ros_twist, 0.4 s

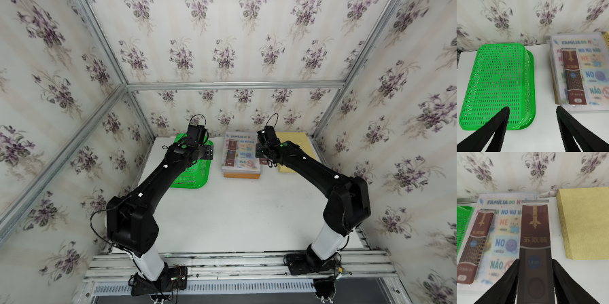R 464 -185 185, 68 -10 -72, -16 -99 -1, 47. L 465 118 213, 67 -12 -74, -19 -98 -1, 69. Camera -40 43 786, 65 -6 -76, -10 -99 0

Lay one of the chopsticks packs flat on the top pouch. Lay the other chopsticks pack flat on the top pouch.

right_twist: {linear: {x: 0.086, y: 0.090, z: -0.067}, angular: {x: 0.00, y: -0.01, z: -0.01}}
right_gripper: {position: 0.034}
left_twist: {linear: {x: 0.002, y: 0.032, z: 0.006}, angular: {x: 0.00, y: -0.01, z: 0.01}}
left_gripper: {position: 0.070}
